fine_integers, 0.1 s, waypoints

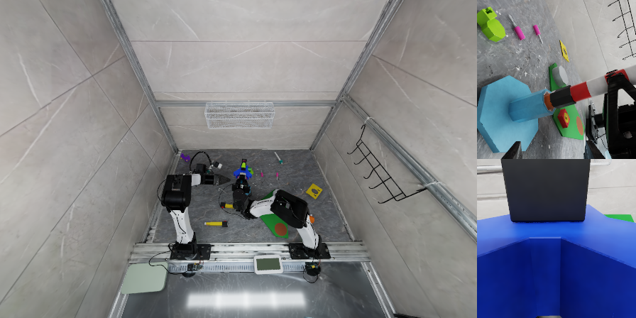R 364 34 170, 99 -14 0, -14 -99 -3, 20. L 374 129 112, 9 -98 -20, -46 -22 86, 48. Camera -122 65 910, 65 -1 -76, -1 -100 0
36415,3434,16958,21583,-1920,21657,1972,37391,12944,11237,17592,-3600,4187,4766

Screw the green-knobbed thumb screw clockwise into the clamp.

36348,3426,17454,21510,-2205,21867,0,37322,12950,11276,17580,-3609,4165,4761
